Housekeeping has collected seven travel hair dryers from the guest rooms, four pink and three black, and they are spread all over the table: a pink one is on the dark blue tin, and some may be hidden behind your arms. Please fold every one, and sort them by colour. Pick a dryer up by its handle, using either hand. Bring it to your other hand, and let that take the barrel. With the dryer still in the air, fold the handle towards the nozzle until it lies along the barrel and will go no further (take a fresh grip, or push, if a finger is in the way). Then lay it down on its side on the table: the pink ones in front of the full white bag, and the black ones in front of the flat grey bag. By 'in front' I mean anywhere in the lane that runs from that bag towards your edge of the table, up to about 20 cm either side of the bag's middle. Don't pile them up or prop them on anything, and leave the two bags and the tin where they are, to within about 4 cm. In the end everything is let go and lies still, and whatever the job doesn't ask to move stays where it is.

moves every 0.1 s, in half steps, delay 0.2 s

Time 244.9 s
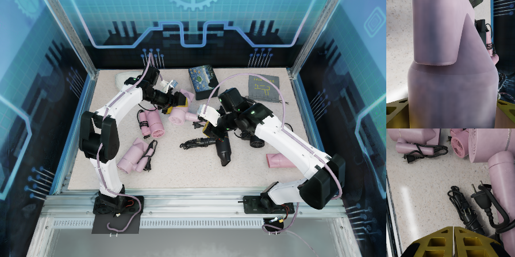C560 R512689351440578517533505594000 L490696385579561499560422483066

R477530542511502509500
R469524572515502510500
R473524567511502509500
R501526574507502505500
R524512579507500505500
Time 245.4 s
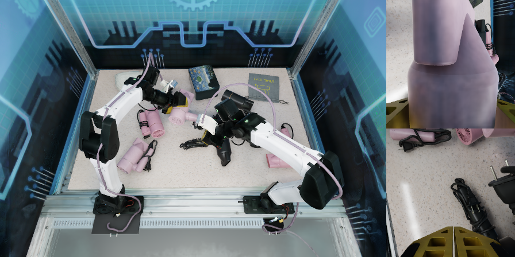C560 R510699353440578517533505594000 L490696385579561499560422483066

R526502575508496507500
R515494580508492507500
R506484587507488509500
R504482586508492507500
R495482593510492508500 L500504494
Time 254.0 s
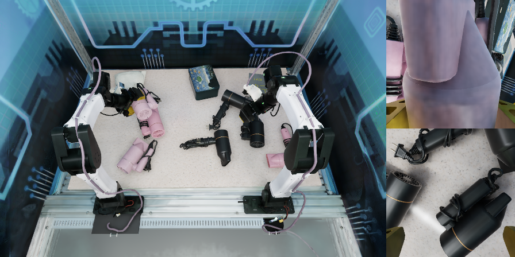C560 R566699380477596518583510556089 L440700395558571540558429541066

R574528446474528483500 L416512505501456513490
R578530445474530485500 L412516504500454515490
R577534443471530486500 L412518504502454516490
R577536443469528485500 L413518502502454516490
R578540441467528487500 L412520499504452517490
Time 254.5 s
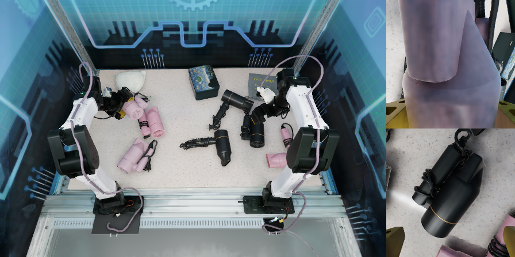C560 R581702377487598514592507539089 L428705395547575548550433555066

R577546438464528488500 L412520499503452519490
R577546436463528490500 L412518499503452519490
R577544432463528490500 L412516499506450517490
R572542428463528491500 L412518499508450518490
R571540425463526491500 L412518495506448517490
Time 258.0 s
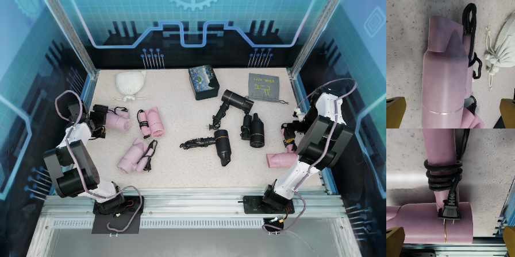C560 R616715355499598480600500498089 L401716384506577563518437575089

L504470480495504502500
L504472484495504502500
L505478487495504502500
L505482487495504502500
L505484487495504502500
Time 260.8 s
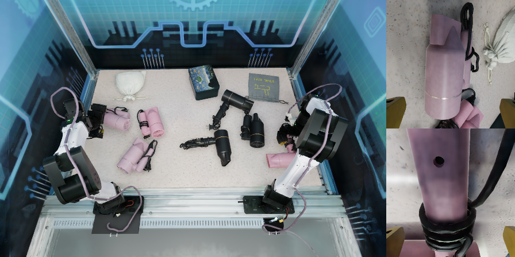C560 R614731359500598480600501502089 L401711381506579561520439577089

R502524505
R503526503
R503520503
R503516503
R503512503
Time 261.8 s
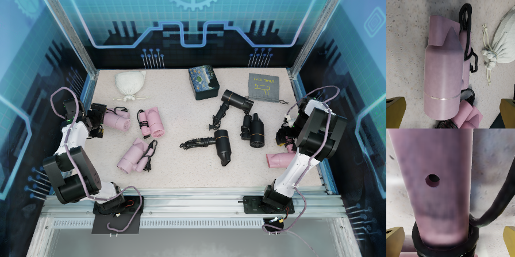C560 R614734359500598480600500501089 L401711381506579562520439576089

R503502503
hold
hold
hold
hold
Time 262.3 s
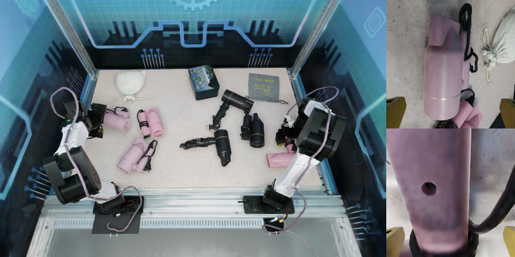C560 R615735360501598482600499501089 L401711381506579562520439576089

R501500498500500500460
R501500498500500500460
R501500498500500500460
R500500500500500500460
R500498500500498500460
R500498500500498500460
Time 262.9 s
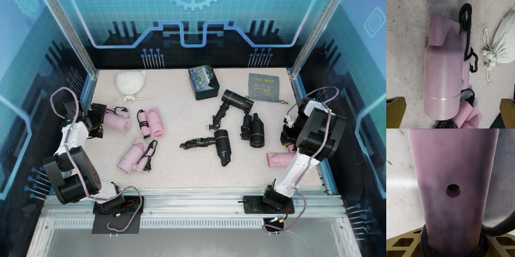C560 R615735360500598482600500501042 L401711381506579562520439576089

R500498500500498500460
R505476504 L526490489502510505500
R509452506 L552478478506520511500
R511438509 L563472471507524514500
R510412513503500499490 L572464466507526514500
R507396509502500501490 L567468462506522513500
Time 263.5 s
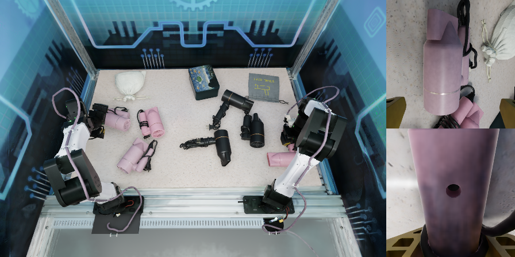C560 R616733362501599484600499501041 L406708380507577564526437573089

R503384503500500500490 L571476453502522512500
R500398496 L554488457498516510500
R494396498502500501490 L552488456498516510500
R488390502506500502490 L556490451498516510500
R488376513511500500490 L565488444501518509500
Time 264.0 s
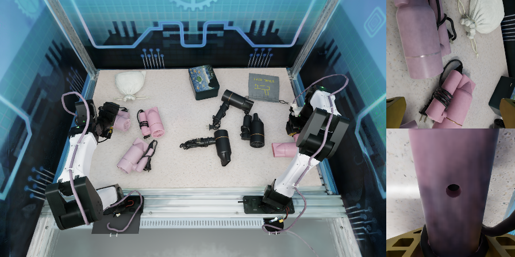C560 R618721368503599487600497501041 L418700376511572569539434564089

R488390508511500500490 L552492452499514508500
R480396513513500501490 L548496455499512508500
R470398520514500502490 L553500454499514508500
R466388536521500502490 L563498450503518510500
R468404532521500502490 L547498458501512507500
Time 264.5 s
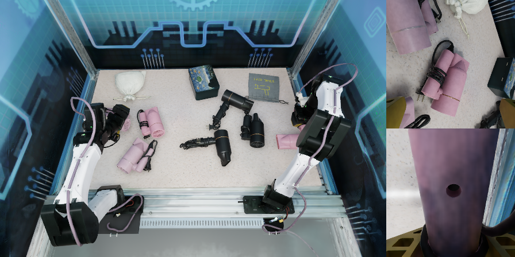C560 R620707373506600494600494500041 L431696369516569570550433555089

R463416533520502504490 L545500462503512508500
R458424535519502506490 L552504463505512509500
R454416550524502505490 L564502459507516509500
R460430546521502506490 L546498467508512507500
R450442544520506510490 L539496473510508506500
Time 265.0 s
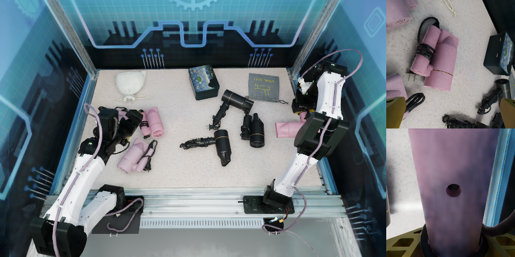C560 R616693383508599508600492499041 L445693362524566571560432542089

R438450542519508512490 L545498473512510507500
R426444550523510513490 L562492469516516504500
R435446543523508512490 L546488482514510502500
R429450538523514513490 L541482484518506499500
R423456536521518517490 L547478480519508497500
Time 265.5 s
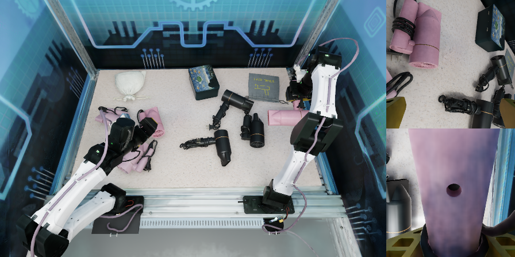C560 R607686393506598519600495496042 L458692355533562571567432529089

R412452542525520519490 L561476473521512496500
R422450538526516517490 L544478481519508497500
R421450535525518519490 L542476487517504494500
R419450536526522521490 L548474487518504492500
R405450537528524522490 L564472480516508491500
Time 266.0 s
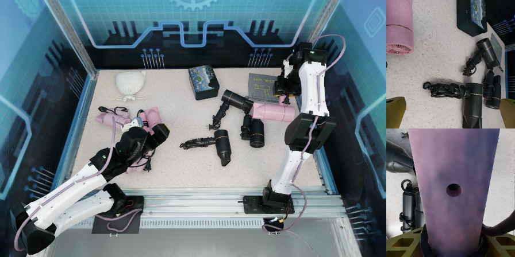C560 R594686396501598520599501487042 L469689350541556573569429516089

R418450534527518519490 L548478487514506493500
R414454526525520523490 L523486501510498496500
R413456517523524524490 L503486508509494495500
R402458512522526526490 L499486508506494496500
R413446512524520525490 L499492504505496498500
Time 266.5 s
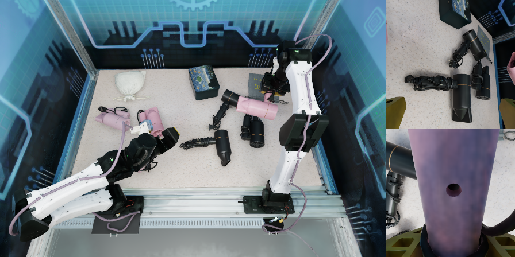C560 R580688399497598522596509475042 L477687347547550573568427507089

R411440507526522528490 L499494502
R413440502524526527490 L499494502
R405444496523528529490 L499496502
R414444500522522526490
R413446497521522528490
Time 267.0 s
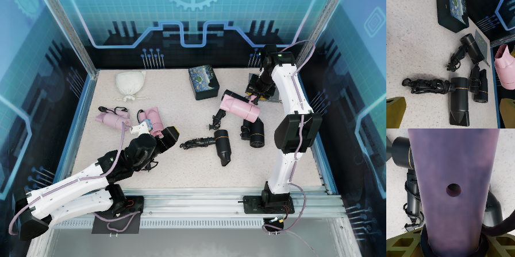C560 R564691397493597521591515462042 L477686348546548575567426507089

R414448494519526529490
R405454485517528533490
R416448490519522529490
R415448487518522531490
R415448487517526533490
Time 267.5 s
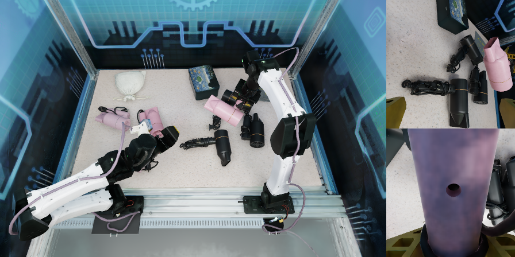C560 R550695392489598519584519449042 L477686348546548575567426507089

R406454477514528534490
R416448484515522532490
R417450482514522534490
R416450479513524533490
R409456470510526534490
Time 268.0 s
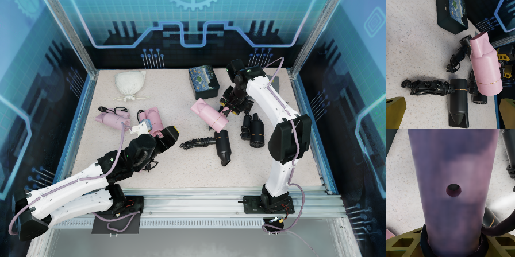C560 R538698386485597517575522438042 L477686348546548575567426507089

R416450477513522533490
R420452474510522534490
R421452471510526534490
R415456464507526535490
R422452469508522533490
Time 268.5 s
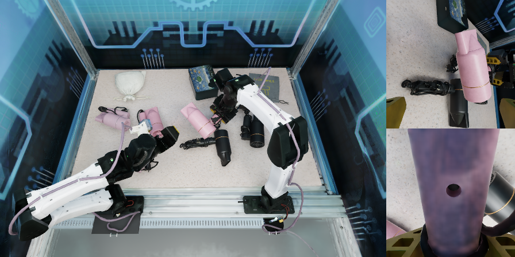C560 R527702377482597514564522426042 L477686348546548575567426507089

R428450475510520534490
R438448484511518532490
R441448485511516530490
R442446488511512530490
R445444491511510530490
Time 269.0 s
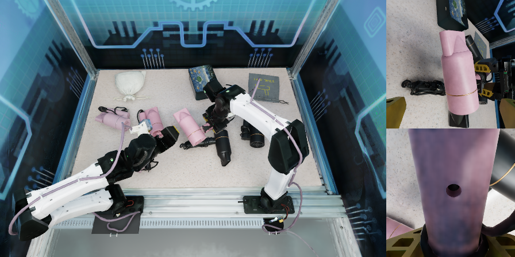C560 R519706368480597511554521418042 L477686348546548575567426507089

R450442495512508529490
R451440498514506529490
R453442498515504528490
R454442497515504528490
R454442497513504527490
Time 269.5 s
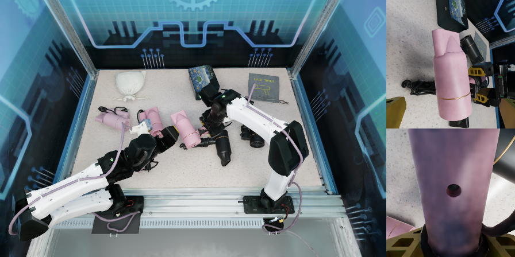C560 R515707365479597511548520415042 L477686348546548575567426507089

R457440500515502528490
R461438506515500528490
R464438509516500526490
R466438510516500526490
R466438510516498526490
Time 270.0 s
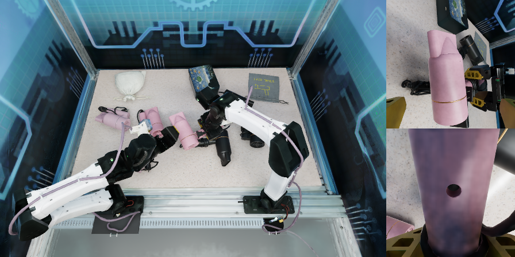C560 R514708363478597510546519413042 L477686348546548575567426507089

R466438510516498526490
R468442509514498523490
R475458507510498517490
R484476509506498511490
R490490509504500506490
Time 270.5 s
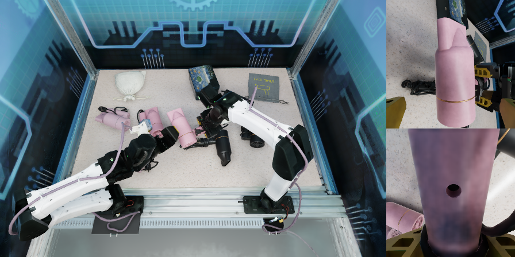C560 R511701363470594515544528415042 L477686348546548575567426507089

R494494509
R497494507
R498496506
R500496504
R500496504
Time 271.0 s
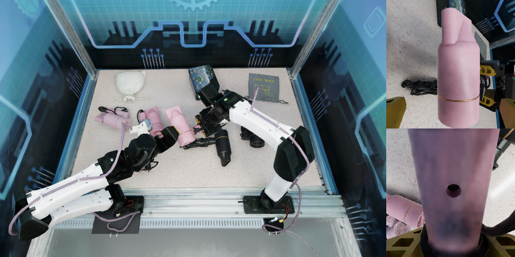C560 R510701364467593516544530415042 L477686348546548575567426506089

R500496504
R499496504
R501498503
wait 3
L520508521494504500500
L537516543488508502500
L542514547488508502500
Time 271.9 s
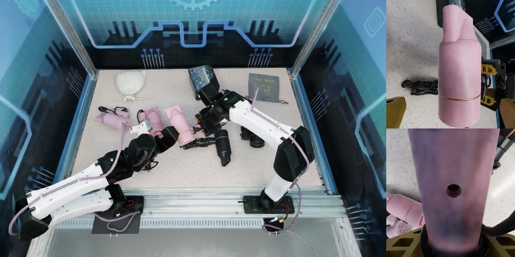C560 R509700364467593517544531416042 L478686347547548574567426506089

L544504552494508498500
L545482544502508490500
L544474546505506487500
R497500497 L537478541504504489500
R496500494 L530482538504502491500
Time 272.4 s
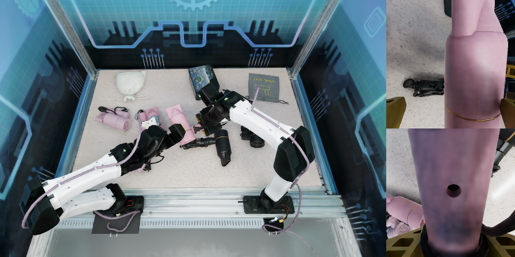C560 R510700365468593518543531415042 L483694354547557568571430510089

R496500494 L523484535505500493500
R496500494 L521486534505498493500
R497500497 L517484533505496493500
R497502497 L513482531504496495500
L513482531504496495500
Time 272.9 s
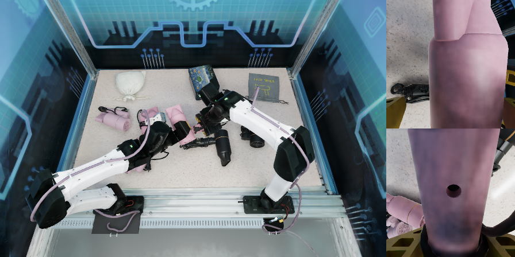C560 R510700365467593517543531415042 L487696358549556567570429508089

L513480533505496493500
L515480532505496493500
L512476529505498493500
L511474526505498493500
L508472523506498491500
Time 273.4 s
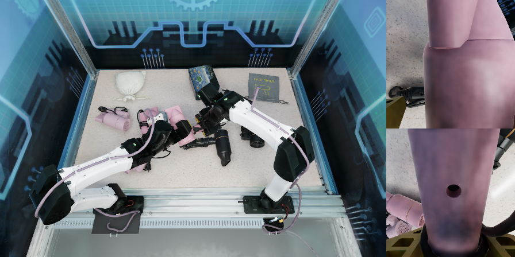C560 R509700364467593517544531415042 L488697359548557567571430509089

L508472523506496491500
L508472523506496491500
L508474523505496493500
L508476518505498493500
L506484511504498495500
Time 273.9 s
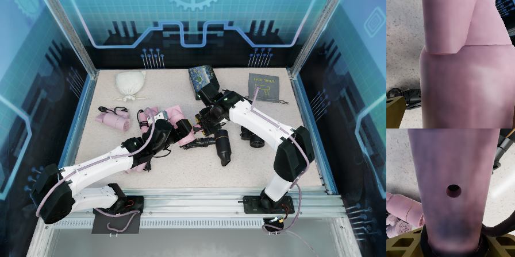C560 R509700364467593517543531415042 L489696361548556567570429509089

L502494505
hold
hold
hold
L500500500500500500460
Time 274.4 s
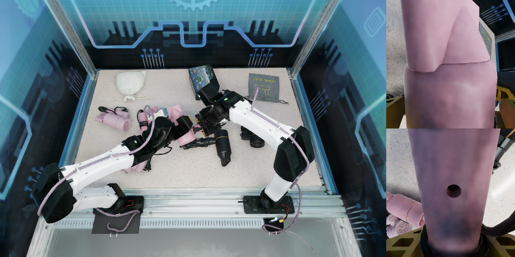C560 R509700364467593517543531415042 L490694362549553569568427508089

L500500500500500500460
L500500500500500500460
L500498500500500500460
L500498500500500500460
L500498500500500500460
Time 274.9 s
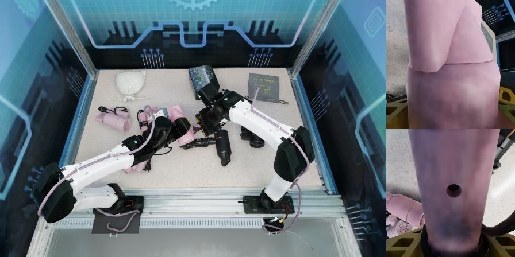C560 R509700364467593517543531415042 L489694362549554569568428508065

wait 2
R502502501499500497528
R502502501499500497528
R503502499499500497524
R506504496 L504484501504500495490
R507504494 L507474505507500492490
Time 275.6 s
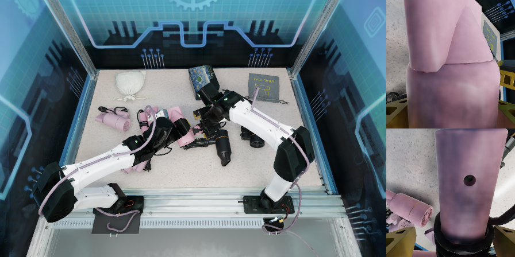C560 R509700365466592518543533416068 L488697362547558567571430510065

R507504494 L509474506508500490490
R515476489494500500500 L509474506508500490490
R525450482490500503500 L507474505507500492490
R530426478489498506500 L507478505506500491490
R529442477490498504500 L503482503505500493490
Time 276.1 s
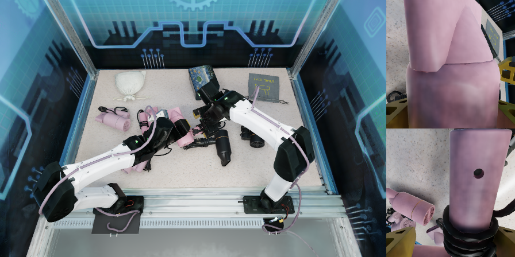C560 R508696365465592518543533416068 L489697362547557567570430510065

R549460468484498507500 L504484501504500495490
R569480457478496506500 L502488501
R581484453475494509500 L500492500
R565494455477494508500
R547522448476490506460
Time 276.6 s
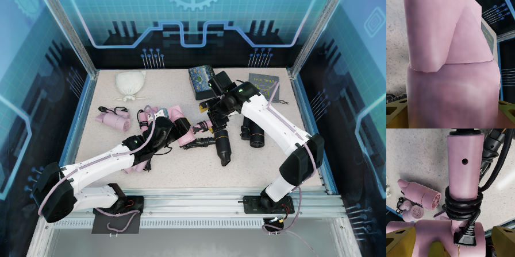C560 R517683364458589517538535415068 L489695362549554569569428508065

R533546444476490506460
R530554447476492506460
R526544457480494507471
R520530467486494507483
R513526473489494506500
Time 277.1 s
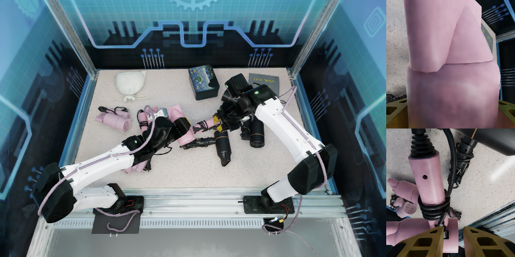C560 R525686357454588509539529413000 L489694362549554569569428508065

R512526477489496506500
R510526480489496506500
R512526481491498507500
R511524483491498507500
R508520486493498506500
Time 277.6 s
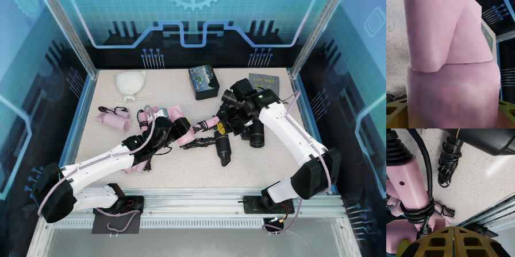C560 R527689353452587505540527412000 L489694362549554569569428508065

R504516491493498506500
R501516492494498504500
R500516494494498504500
R502516494494498504500
R502516494495498502500
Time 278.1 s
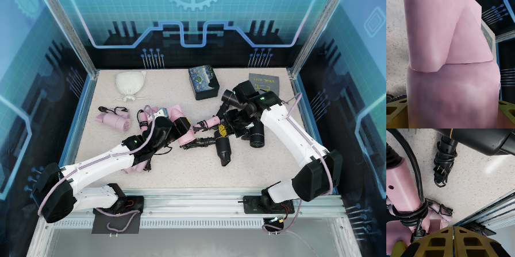C560 R528689352450587504539527412000 L489694363549554569568427508065

R501512496
R499506497
hold
hold
hold
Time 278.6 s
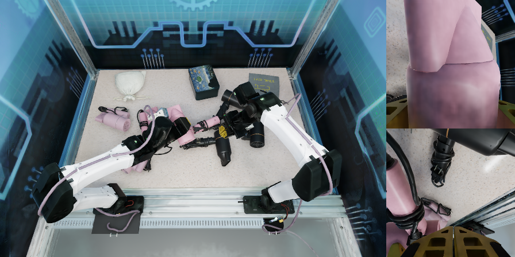C560 R528691351449586502540526412000 L489694363549554569568427508065

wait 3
R497532503
R493560508
R489584511
R487560516
R466544536
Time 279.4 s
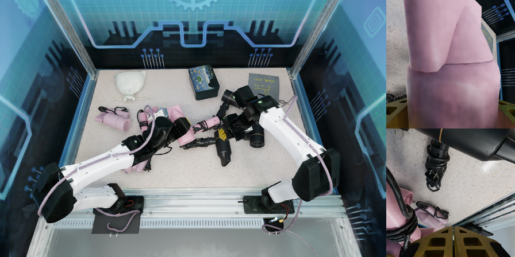C560 R528699350450587500540523411000 L489694362549554569569428508065

R447538552
R450532544
R465510561
R477482584506504502500
R482474583506504502500
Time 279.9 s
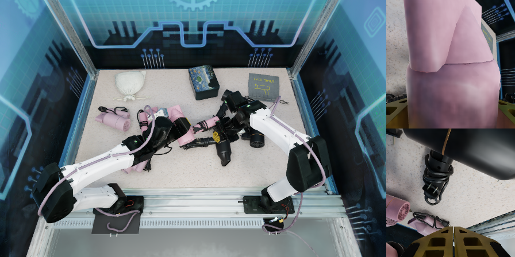C560 R523708355450586499541523412000 L489694362549554569569428508065

R477472584 L504504495
R472472575 L507506494
R472476564 L507506494
R460474557 L507506494
R449472553 L507506492
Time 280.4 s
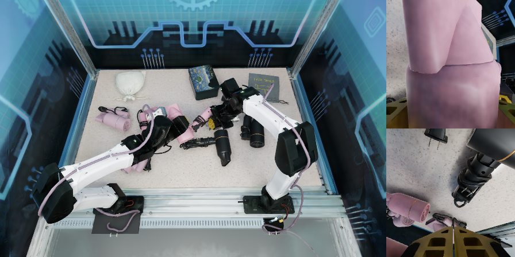C560 R518703371449586502540525412000 L488694364547553571568427510065

R442472552 L507506492
R429474536 L507506494
R427480516 L507506494
R429484506 L507506494
R438490503498504495500 L505506493
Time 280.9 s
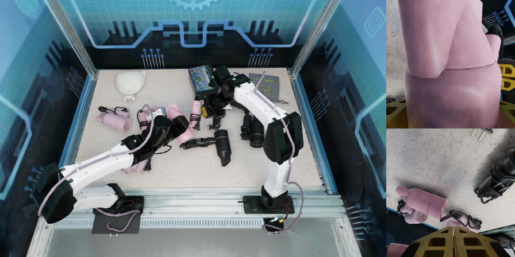C560 R509698380447585503540527413000 L488694364547553570568427510065

R461498501496504494500 L503506497
R467504495496504494500 L498506499
R465504490493504495500 L497504503
R460504486495502496500 L497504503
R457502485 L497502503
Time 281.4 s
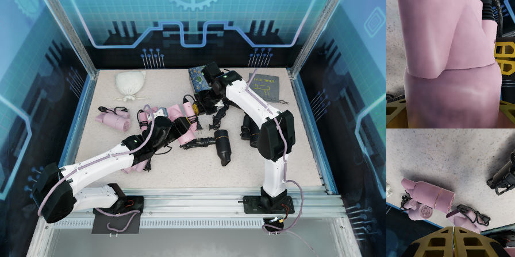C560 R502696381448586504539528412000 L489694363549554569568428509065

R457500483 L496500505
R455500482 L496500505
R454500481 L498500506
R456500480494498500500 L498500506
R458500481493498501500 L498500506
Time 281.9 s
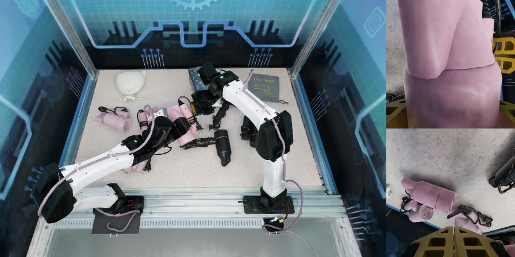C560 R500696381450586505539528412000 L489694362549555568569428509065

R459502479493498501500 L499500504
R461502478492496503500
R461500478492496503500
R461500478492496503500
R461500478492496503500 L501498503
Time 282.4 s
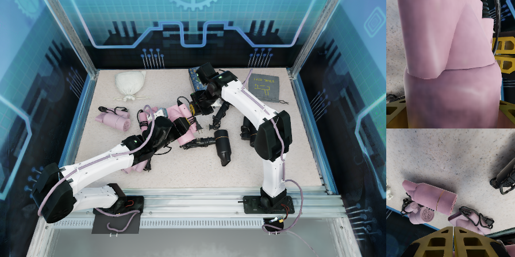C560 R500696381451587506538528412000 L489695363548555569569428509065

R463498479491496505500 L501496503
R468494477493496508500 L506492502
R469492475493494508500 L508490501
R471492475493494508500 L508490501
R471492475493494508500 L508490501
